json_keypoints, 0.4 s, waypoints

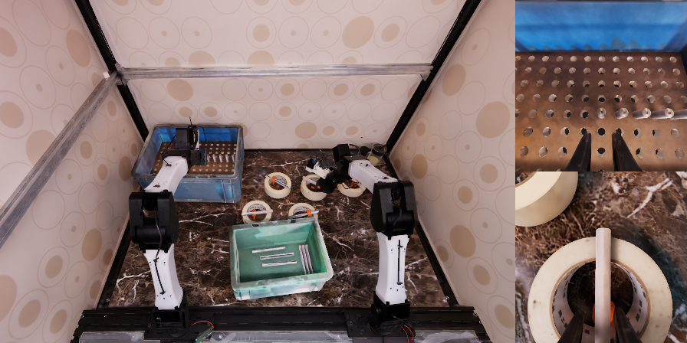R 500 -197 37, 27 37 -89, 80 -59 -1, 25. L 569 304 157, 71 -1 -70, -1 -100 0, 22. Camera -126 66 886, 64 0 -77, -1 -100 0
{"right": {"points": [468.0, -241.6, 143.6, 481.7, -184.1, 36.8, 518.0, -210.9, 36.5]}, "left": {"points": [483.2, 305.0, 241.0, 568.7, 282.8, 157.0, 569.3, 324.4, 157.0]}}

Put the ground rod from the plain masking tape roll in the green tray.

{"right": {"points": [455.7, -208.5, 198.2, 479.0, -154.7, 91.0, 515.9, -182.0, 95.2]}, "left": {"points": [483.3, 305.2, 241.4, 568.6, 283.4, 157.4, 569.3, 323.8, 157.3]}}
